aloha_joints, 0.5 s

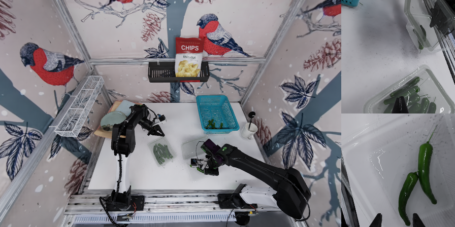R joints 39 73 45 -56 -8 -42, 147 -148 71, -2 20 -98, 99 -13 -5, 31. L joints -9 132 111 -90 57 86, 357 105 124, -33 -79 -52, -91 11 41, 0. Camera -107 60 898, 64 -1 -77, -2 -100 0
[-0.153, 2.296, 1.929, -1.562, 0.994, 1.507, 0.00, 0.688, 1.273, 0.788, -0.970, -0.147, -0.740, 0.32]

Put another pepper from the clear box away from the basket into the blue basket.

[-0.153, 2.296, 1.929, -1.562, 0.994, 1.507, 0.00, 0.718, 1.325, 0.700, -0.777, -0.087, -0.581, 0.33]
